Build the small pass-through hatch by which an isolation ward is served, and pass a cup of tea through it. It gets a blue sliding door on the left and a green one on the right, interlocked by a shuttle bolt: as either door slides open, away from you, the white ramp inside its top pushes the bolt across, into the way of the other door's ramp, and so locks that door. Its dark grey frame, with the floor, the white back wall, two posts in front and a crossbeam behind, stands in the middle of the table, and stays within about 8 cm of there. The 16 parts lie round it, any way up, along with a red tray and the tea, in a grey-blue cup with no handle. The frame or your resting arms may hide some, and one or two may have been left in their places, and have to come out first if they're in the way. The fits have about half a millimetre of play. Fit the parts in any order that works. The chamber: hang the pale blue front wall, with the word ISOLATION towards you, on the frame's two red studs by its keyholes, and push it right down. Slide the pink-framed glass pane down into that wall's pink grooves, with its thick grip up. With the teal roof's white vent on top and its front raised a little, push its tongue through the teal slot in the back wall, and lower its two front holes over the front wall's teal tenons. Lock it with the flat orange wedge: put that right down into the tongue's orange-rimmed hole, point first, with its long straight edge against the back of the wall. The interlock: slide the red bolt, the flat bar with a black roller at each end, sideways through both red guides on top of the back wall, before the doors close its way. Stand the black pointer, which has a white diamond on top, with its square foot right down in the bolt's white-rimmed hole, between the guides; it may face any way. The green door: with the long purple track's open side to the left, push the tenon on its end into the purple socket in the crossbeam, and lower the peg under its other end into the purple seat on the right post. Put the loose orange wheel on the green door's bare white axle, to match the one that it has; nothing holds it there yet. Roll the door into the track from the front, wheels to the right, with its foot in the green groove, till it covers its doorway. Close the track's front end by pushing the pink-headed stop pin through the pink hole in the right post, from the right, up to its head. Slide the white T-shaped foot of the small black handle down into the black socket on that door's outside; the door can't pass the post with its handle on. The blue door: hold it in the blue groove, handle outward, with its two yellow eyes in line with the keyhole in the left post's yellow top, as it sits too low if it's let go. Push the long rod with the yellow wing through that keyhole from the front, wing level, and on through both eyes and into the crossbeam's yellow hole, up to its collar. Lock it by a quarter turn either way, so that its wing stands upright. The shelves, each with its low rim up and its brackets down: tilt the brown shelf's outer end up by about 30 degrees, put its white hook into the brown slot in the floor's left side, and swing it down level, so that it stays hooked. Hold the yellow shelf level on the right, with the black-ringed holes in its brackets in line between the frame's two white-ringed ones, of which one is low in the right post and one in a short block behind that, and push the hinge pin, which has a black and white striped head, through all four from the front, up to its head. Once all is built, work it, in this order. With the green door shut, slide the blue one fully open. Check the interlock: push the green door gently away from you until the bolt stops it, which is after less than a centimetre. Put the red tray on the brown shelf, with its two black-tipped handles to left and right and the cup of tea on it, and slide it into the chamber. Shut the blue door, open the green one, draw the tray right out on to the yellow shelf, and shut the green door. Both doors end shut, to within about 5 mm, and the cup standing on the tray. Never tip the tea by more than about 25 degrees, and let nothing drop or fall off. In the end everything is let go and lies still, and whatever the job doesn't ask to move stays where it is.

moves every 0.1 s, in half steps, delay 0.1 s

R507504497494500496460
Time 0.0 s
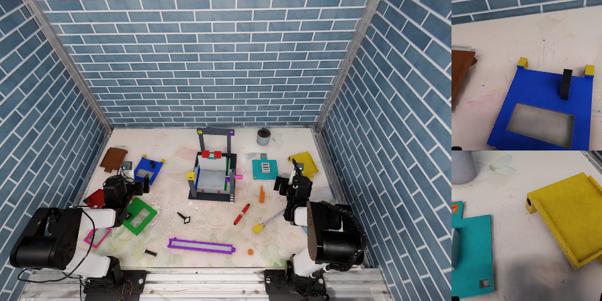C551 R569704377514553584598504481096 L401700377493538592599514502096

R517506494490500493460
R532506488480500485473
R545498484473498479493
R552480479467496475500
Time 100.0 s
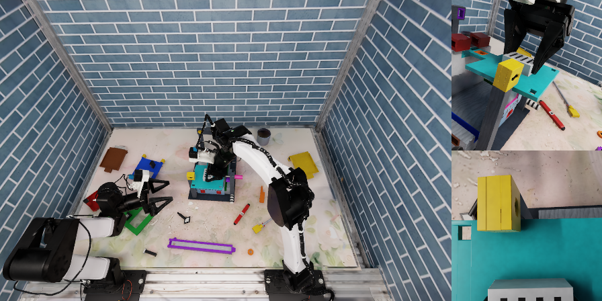C551 R480681365456589493510512599048 L446680349593502536535467412094

hold
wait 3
R500498504
R499500507
R500500509
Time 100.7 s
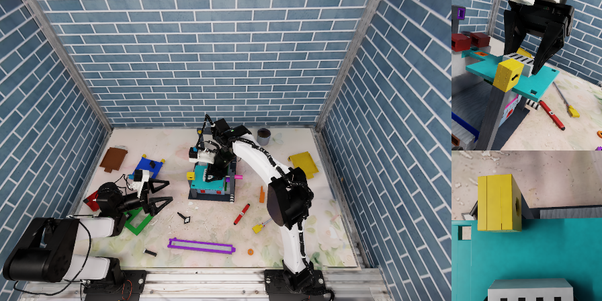C551 R480681365455589493510513599048 L446680349593502536535467412094

R502504510
R502504510
R502504510
R501504506
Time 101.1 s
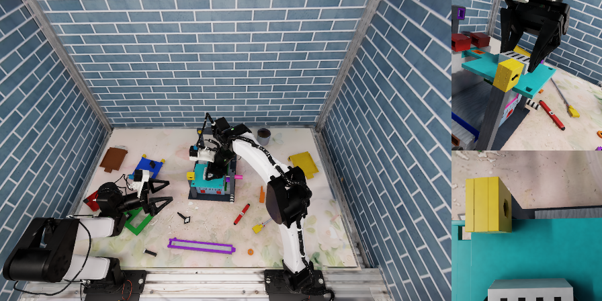C551 R480681367455589493510513599048 L446680349593502536535467412094

R502502504
hold
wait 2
R500500509
R500502515
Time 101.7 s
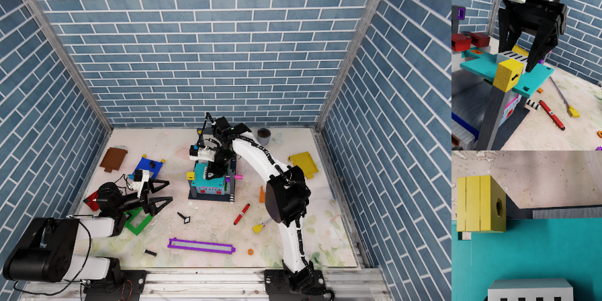C551 R480681368456589493510513599048 L446680349593502536535467412094

R502504523
R503504525
R504504523
R502502519
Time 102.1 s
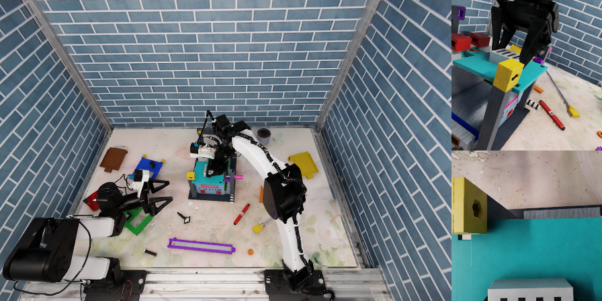C551 R481682372456589493510513599048 L446680349593502536535467412094

R501502513
R501502513
R504502514
R502502510
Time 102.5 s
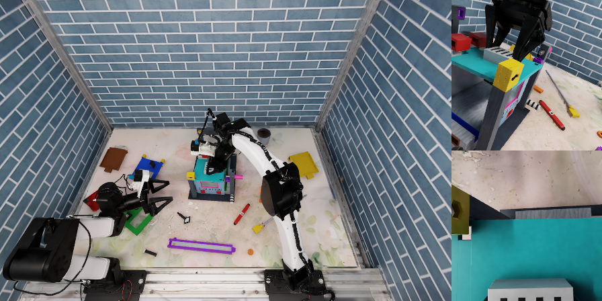C551 R481682374456589493510513599048 L446680349593502536535467412094

R502502510
R501500508
R501502508
R501502506
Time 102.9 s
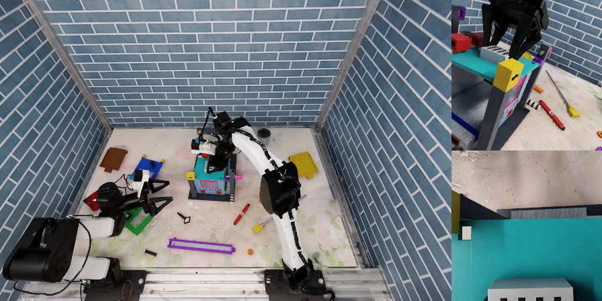C551 R481682376456589493510513599048 L446680349593502536535467412094

hold
hold
hold
hold
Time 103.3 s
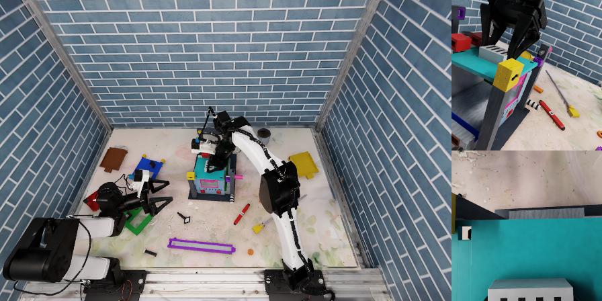C551 R481682377455589493510513599048 L446680349593502536535467412094

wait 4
R498500496
R496502495502498499490
R498502495504498498490
R498504495
R498504495506500499490
R498504495508500499490
R499504494508500499490
R500504496508500499490
R500504491507500497490
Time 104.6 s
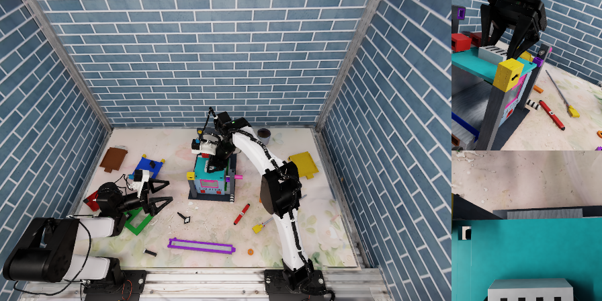C551 R481683376455589495510511599048 L446680349593502536535467412094

R500504489507500497490
R500504489506500495490
R500504489505500496490
R500502489
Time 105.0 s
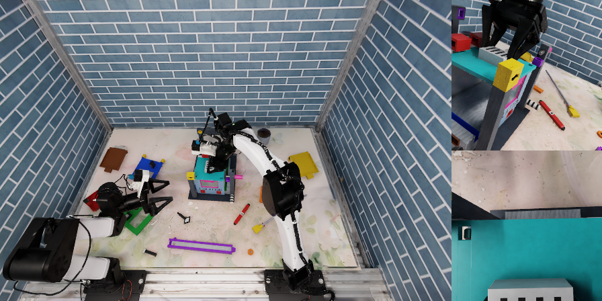C551 R481683376455589497509508599048 L446680349593502536535467412094

R500502489
R500502489
R500502489
R500500489
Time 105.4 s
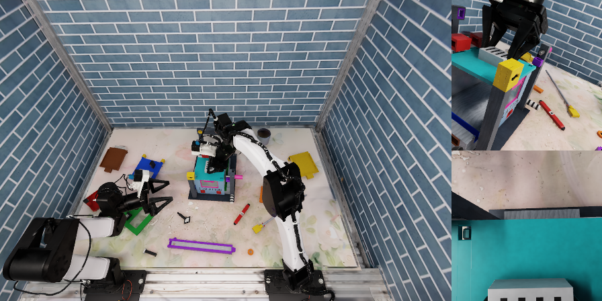C551 R481683376455589499509506599048 L446680349593502536535467412094

R500500489
R500498491
R500498491
R499498492
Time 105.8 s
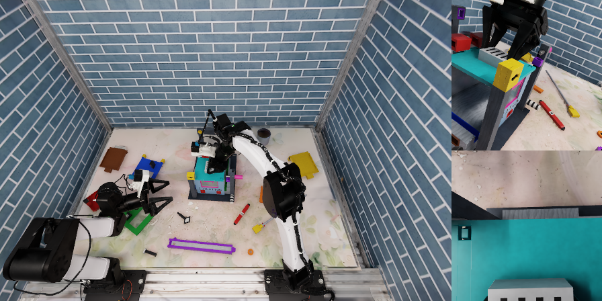C551 R481684376456590500510505599048 L446680349593502536535467412094

R499498494
R499498494
R499498494
R499498494
R500498496
R500498496
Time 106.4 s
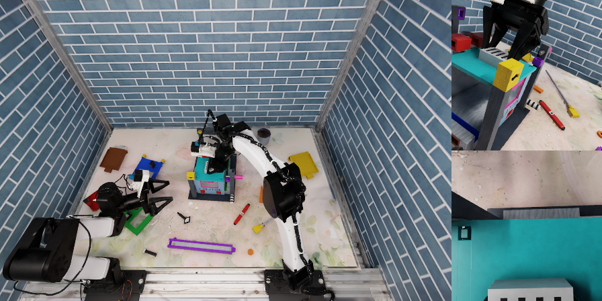C551 R481684376456590499510505599048 L446680349593502536535467412094

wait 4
R499500498501500502490
R500500500503500501490
R500502500504500500490
R501504502506500499490
R499504503506500499490
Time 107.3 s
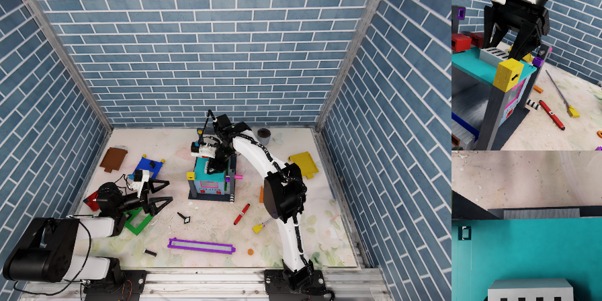C551 R481684376455590501510504599048 L446680349593502536535467412094

R499504503506500499490
R500504504508500499490
R500504504508500499490
R502504510507500497490
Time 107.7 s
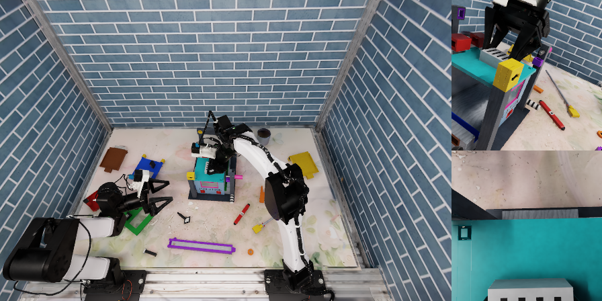C551 R481684376455589502510502600048 L446680349593502536535467412094

R505504515507502497490
R504504514507502497490
R504504514507502497490
R504504514507502497490
R504504514506502495490
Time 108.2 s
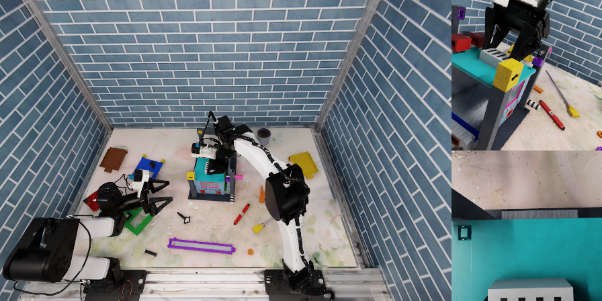C551 R481684376455589503510502600048 L446680349593502536535467412094

R504504514506502495490
R504504514506502495490
R504504514505502498490
R504504514
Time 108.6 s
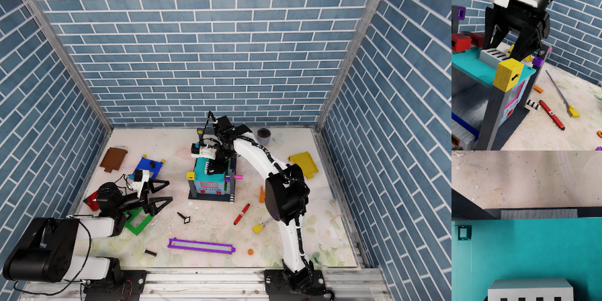C551 R481684376456590503509501600048 L446680349593502536535467412094

R505504511
R505504511
R504504509
R504504509
R501504508
R501504506
R500504504
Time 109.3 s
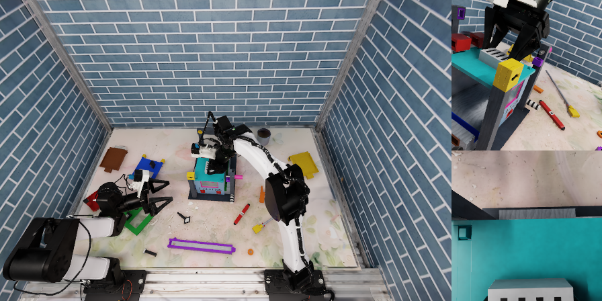C551 R481684376456590504510500600048 L446680349593502536535467412094

R500504504
R500504504
R499502503
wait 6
R499502503502500499515
R499502503502500499515
R499502503500500500514
R502504495
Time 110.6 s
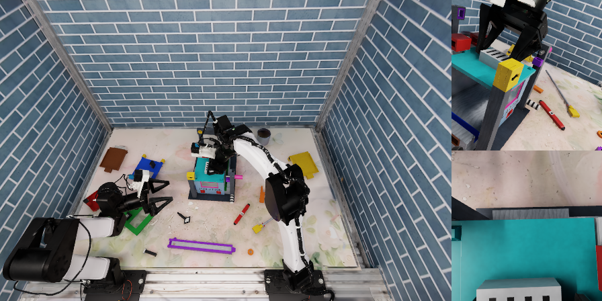C551 R481684377456590507510498599062 L446680349593502536535467412094

R501504493
R500504491
R507490492
R516476491
R531450490
R544424491
R564414477492512501500
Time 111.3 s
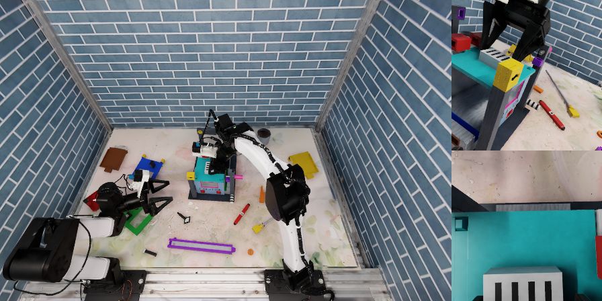C551 R485679378458591506511499599062 L446680349593502536535467412094

R580410459486524502500
R585420440481532502500
R584422429481536502500
R564440434483532501500
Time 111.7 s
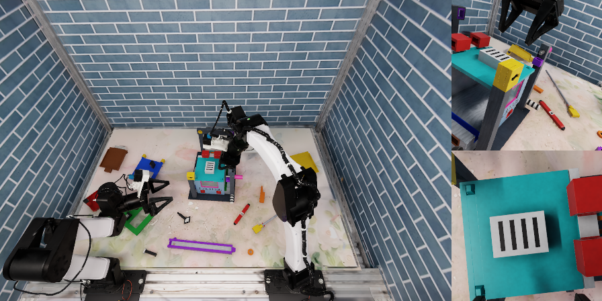C551 R497671374459591506523504597062 L446680349593502536535467412094

R562460437482534499484
R567476439479540496484
R557482450483534497491
R561480450487538495500
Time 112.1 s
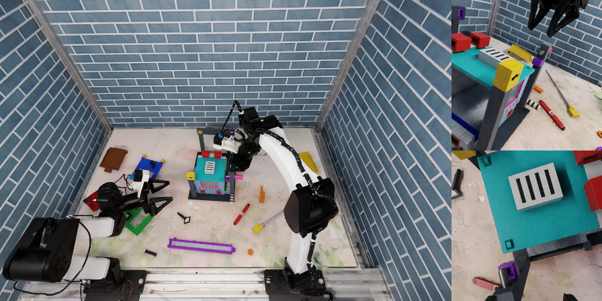C551 R506669367463593504539512591046 L446680349593502536535467412094

R564486447486540493500
R572498446484546490500
R575502448485550487500
R570512455484552485500
